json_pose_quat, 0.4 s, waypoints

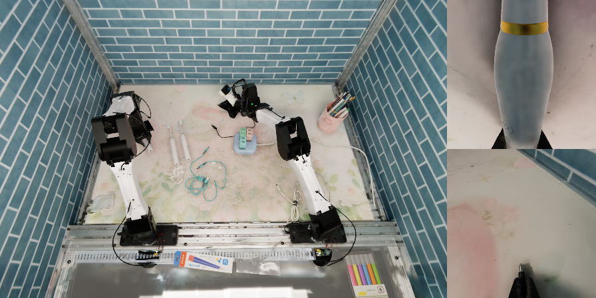R 600 35 13, 44 77 -47, 87 -49 2, 5. L 391 371 15, -14 -8 -99, 51 -86 -1, 23. Camera -157 50 930, 49 -2 -87, -2 -100 1
{"right": {"position": [0.600, 0.035, 0.013], "rotation": [0.254, -0.738, -0.435, -0.449], "gripper": 0.005}, "left": {"position": [0.391, 0.371, 0.015], "rotation": [0.019, 0.961, 0.266, -0.079], "gripper": 0.023}}

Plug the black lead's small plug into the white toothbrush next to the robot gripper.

{"right": {"position": [0.598, 0.034, 0.019], "rotation": [0.256, -0.743, -0.435, -0.440], "gripper": 0.000}, "left": {"position": [0.391, 0.371, 0.024], "rotation": [0.021, 0.960, 0.265, -0.083], "gripper": 0.000}}
